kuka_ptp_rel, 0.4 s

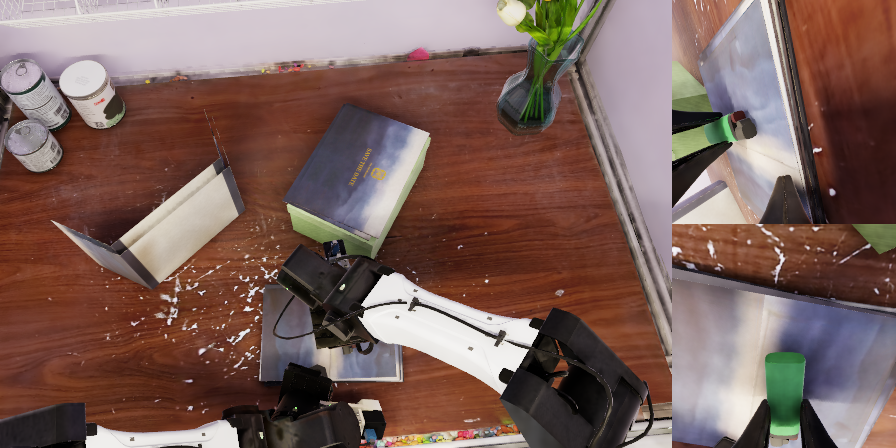R joints 54 111 77 -48 5 42, 237 -4 39, 15 5 -99, 20 -98 -2, 23. L joints -75 90 31 -3 -38 42, 170 38 25, 67 -22 -71, -68 21 -71, 0. Camera 9 -6 874, 43 2 -90, 1 -100 -2

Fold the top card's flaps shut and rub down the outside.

R: PTP_REL {A1 -1.21, A2 -1.76, A3 -2.38, A4 0.74, A5 -0.07, A6 -1.40}
R: GRIP(0.0)
L: PTP_REL {A1 -0.07, A2 0.04, A3 0.00, A4 -0.01, A5 -0.12, A6 0.00}
